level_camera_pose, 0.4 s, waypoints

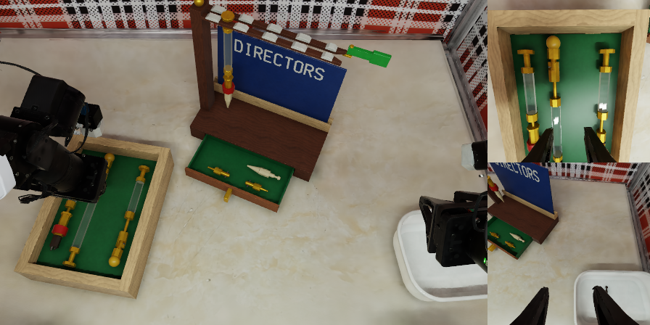R 281 497 208, -8 65 76, 99 -1 11, 42. L -240 630 288, 6 97 22, 98 -2 -18, 28. Camera 755, 2 88 47, 100 -3 0
R570624302492565576599499511042 L440658322506597522598498482028

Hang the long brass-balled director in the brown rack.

R570624302492564576599499511042 L435661317502600509598500483027
